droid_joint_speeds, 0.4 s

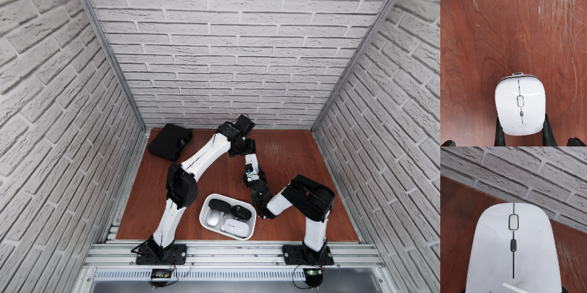R joints 45 112 31 73 46 -18, 374 -105 110, 99 -3 -11, 2 -91 41, 56. L joints -40 126 129 -63 6 -40, 404 -53 203, 31 -39 -87, -8 -92 39, 78. Camera -111 83 882, 63 -2 -78, 0 -100 2

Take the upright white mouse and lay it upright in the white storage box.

[0.14, 0.06, 0.11, 0.03, 0.15, -0.09, 0.56, 0.00, 0.00, 0.00, 0.00, 0.00, 0.00, 0.14]
